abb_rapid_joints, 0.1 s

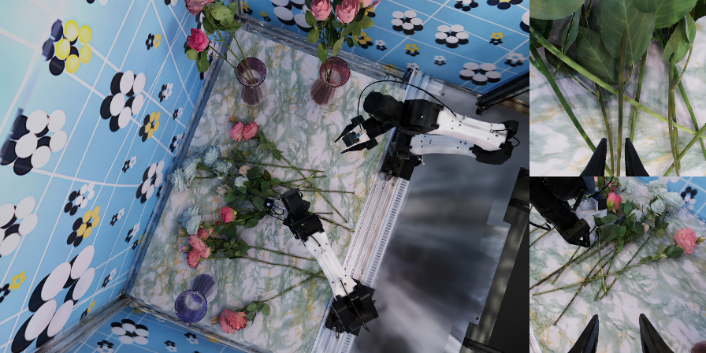R joints 5 55 56 -52 -32 -33, 241 -193 234, 49 58 -65, 77 -64 1, 35. L joints -41 108 76 -44 0 -42, 302 41 52, 18 -15 -97, 1 -99 16, 16. Camera 405 40 1210, 2 -6 -100, -93 -36 0
T_ROB_R: MoveAbsJ [5.3,54.8,56.3,-51.8,-32.4,-33.4], vmax, fine, tool0;
T_ROB_R: g_MoveTo 35.4;
T_ROB_L: MoveAbsJ [-40.9,108.4,76.4,-44.2,-0.3,-42.3], vmax, fine, tool0;
T_ROB_L: g_MoveTo 15.9;

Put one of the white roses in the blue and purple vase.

T_ROB_R: g_MoveTo 35.7;
T_ROB_L: MoveAbsJ [-40.7,109.9,76.1,-41.4,0.7,-41.8], vmax, fine, tool0;
T_ROB_L: g_MoveTo 15.2;
